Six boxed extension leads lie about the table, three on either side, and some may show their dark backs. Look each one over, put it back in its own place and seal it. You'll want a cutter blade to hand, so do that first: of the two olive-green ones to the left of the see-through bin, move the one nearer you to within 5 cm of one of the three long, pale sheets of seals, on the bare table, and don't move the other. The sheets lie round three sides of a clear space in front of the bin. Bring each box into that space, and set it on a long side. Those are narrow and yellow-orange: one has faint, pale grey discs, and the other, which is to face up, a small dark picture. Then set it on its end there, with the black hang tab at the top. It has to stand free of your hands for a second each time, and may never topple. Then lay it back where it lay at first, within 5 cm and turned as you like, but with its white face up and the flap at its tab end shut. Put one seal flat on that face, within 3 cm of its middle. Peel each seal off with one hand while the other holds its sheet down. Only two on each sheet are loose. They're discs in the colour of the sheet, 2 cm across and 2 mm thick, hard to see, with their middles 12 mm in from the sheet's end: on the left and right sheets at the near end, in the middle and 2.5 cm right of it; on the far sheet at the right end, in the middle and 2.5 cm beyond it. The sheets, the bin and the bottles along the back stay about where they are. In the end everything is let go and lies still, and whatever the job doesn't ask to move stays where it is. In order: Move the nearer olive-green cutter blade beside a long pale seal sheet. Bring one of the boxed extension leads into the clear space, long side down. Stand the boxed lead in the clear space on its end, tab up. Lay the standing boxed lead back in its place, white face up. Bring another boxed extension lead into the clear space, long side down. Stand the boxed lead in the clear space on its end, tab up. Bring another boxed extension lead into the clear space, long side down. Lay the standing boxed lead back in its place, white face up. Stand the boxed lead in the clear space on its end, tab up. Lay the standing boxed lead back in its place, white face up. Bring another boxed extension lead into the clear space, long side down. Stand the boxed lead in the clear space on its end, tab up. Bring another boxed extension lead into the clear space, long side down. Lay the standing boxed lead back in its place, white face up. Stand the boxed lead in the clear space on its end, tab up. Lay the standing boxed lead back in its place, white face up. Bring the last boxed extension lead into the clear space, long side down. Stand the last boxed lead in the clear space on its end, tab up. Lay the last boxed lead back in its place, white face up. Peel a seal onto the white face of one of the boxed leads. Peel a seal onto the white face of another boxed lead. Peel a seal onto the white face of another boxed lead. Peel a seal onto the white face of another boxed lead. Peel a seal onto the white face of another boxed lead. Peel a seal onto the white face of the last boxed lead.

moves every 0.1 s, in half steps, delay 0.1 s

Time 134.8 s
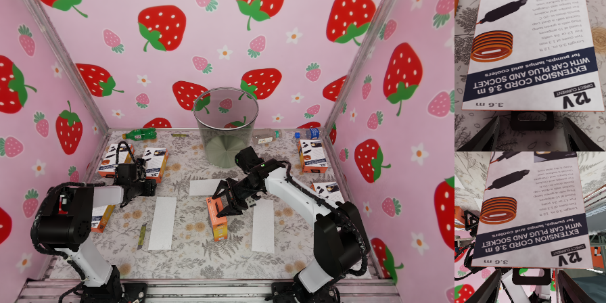C551 R488680336425563481525501403065 L411720382505579561600500491072

R497508500 L503484520506500499500
R497508500 L503484520506500499500
R497508500 L503484520506500499500
R497508500 L504488515
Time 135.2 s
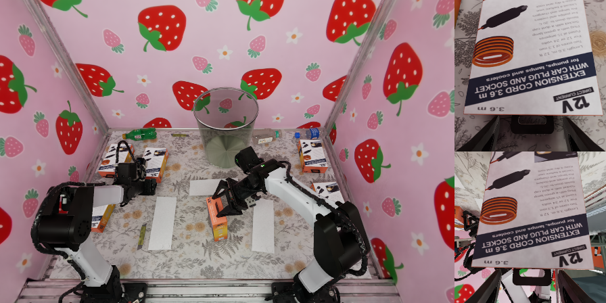C551 R488680336425563481525501403065 L411719383505578562600500491072

R497508500 L504494508
R500508503
R500508503
R500506503
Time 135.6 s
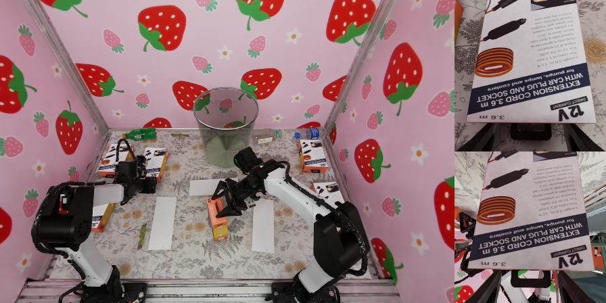C551 R488680336425564481525501403065 L412718385506577563600500491072

R500504503
hold
hold
hold
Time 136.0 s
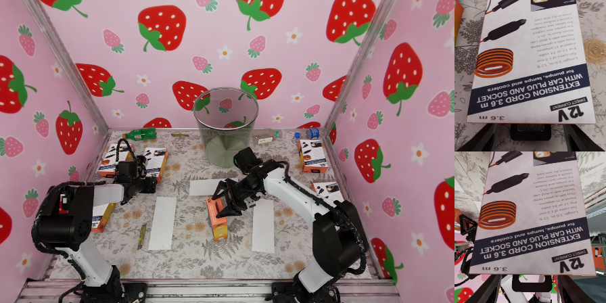C551 R488681336426565481525500403065 L412718385506577563600500491072

hold
R500498500500500500461 L500500500500500500460
R500498500500500500461 L497500500500500500460
R500488500502500501479 L497500500500500500472
R501478498503500502488 L500500500500500500488
